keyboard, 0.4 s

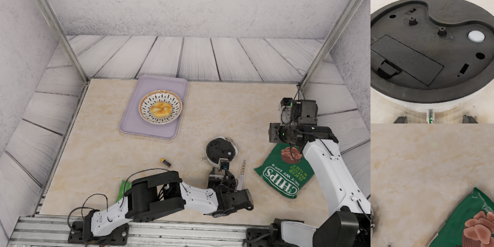R 331 686 418, 3 83 56, 100 -1 -4, 45. L 137 851 335, 8 44 89, 100 1 -10, 44. Camera 867, 0 83 55, 100 0 0

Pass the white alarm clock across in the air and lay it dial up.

R> x1 L> x44
